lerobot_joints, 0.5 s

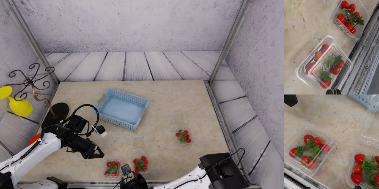R joints 106 85 46 -35 51 68, 58 -4 110, 72 38 -58, 48 -88 2, 43. L joints -20 69 42 -54 41 17, 155 130 115, -11 -67 -74, -62 -53 57, 0. Camera -131 -67 874, 66 0 -75, 0 -100 -1
{"right_j1.pos": 105.6, "right_j2.pos": 84.7, "right_j3.pos": 45.7, "right_j4.pos": -34.8, "right_j5.pos": 51.2, "right_j6.pos": 67.5, "right_grip.pos": 49, "left_j1.pos": -19.9, "left_j2.pos": 69.0, "left_j3.pos": 42.3, "left_j4.pos": -53.7, "left_j5.pos": 41.4, "left_j6.pos": 17.0, "left_grip.pos": 0}

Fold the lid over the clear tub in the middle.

{"right_j1.pos": 105.1, "right_j2.pos": 73.7, "right_j3.pos": 33.2, "right_j4.pos": -31.5, "right_j5.pos": 50.4, "right_j6.pos": 65.7, "right_grip.pos": 85, "left_j1.pos": -23.5, "left_j2.pos": 80.6, "left_j3.pos": 43.6, "left_j4.pos": -27.0, "left_j5.pos": 43.5, "left_j6.pos": 16.2, "left_grip.pos": 0}
